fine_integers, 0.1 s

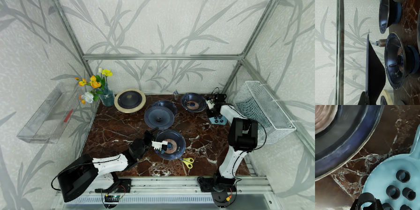R 470 -370 76, 46 -9 -88, 19 -96 20, 21. L 268 50 188, 84 -54 -8, -6 5 -100, 2. Camera -116 47 890, 64 0 -77, 0 -100 0
46952,-37001,7556,28864,3569,6811,2060,26834,4960,18845,-9028,16939,-15594,195

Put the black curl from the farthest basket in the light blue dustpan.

48103,-39408,6023,28046,16,8680,1620,26833,4947,18845,-9042,16950,-15591,40
